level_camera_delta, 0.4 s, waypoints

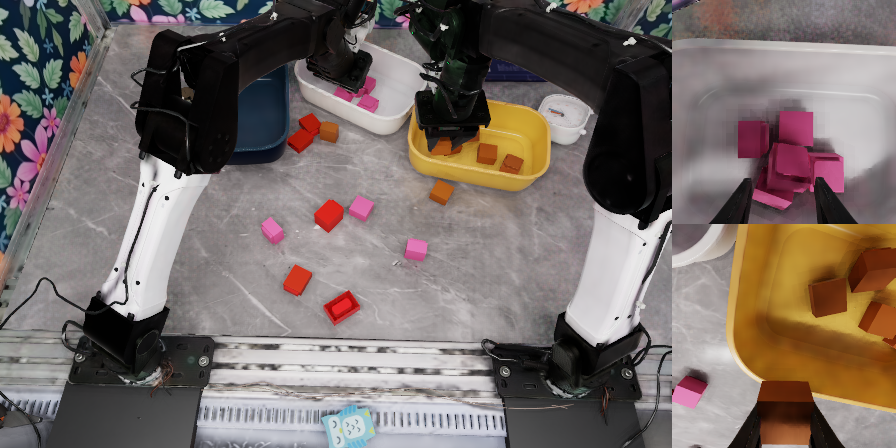R 171 586 470, 2 100 3, 100 -2 3, 31. L 26 627 658, 27 85 45, 86 0 -50, 46. Camera 693, 0 88 48, 100 0 0

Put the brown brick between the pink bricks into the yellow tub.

R540490520498507503488 L504520494497502502501
